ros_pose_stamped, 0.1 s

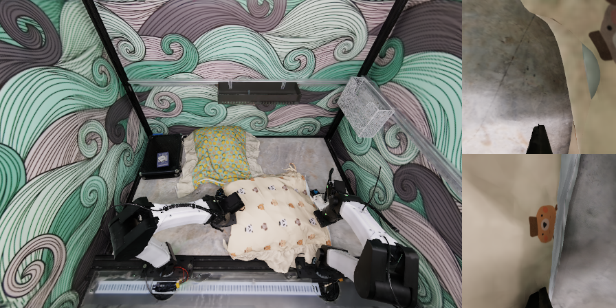R 181 -349 44, 16 -9 -98, 32 -94 14, 0. L 177 72 46, 28 -15 -95, 10 -98 18, 0. Camera -153 45 866, 66 1 -75, 1 -100 -1
right_pose: {position: {x: 0.1812, y: -0.3486, z: 0.0438}, orientation: {x: 0.982, y: 0.165, z: 0.074, w: 0.057}}
right_gripper: {position: 0.0000}
left_pose: {position: {x: 0.1768, y: 0.0720, z: 0.0459}, orientation: {x: 0.985, y: 0.062, z: 0.137, w: 0.085}}
left_gripper: {position: 0.0000}

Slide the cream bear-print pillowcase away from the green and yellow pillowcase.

right_pose: {position: {x: 0.1762, y: -0.3578, z: 0.0400}, orientation: {x: 0.976, y: 0.202, z: 0.074, w: -0.013}}
left_pose: {position: {x: 0.1818, y: 0.0171, z: 0.0423}, orientation: {x: 0.978, y: 0.071, z: 0.159, w: 0.114}}
